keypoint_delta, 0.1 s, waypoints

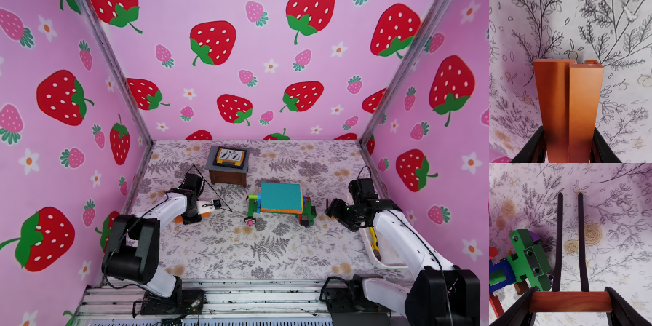R 335 787 387, -16 91 38, 84 33 -44, 67. L -220 844 424, -13 96 25, 24 27 -93, 41. Camera 885, -1 77 64, 100 1 0

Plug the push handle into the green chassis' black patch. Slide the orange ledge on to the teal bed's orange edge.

R500475512510510465430490487 L527491489473471591499485513
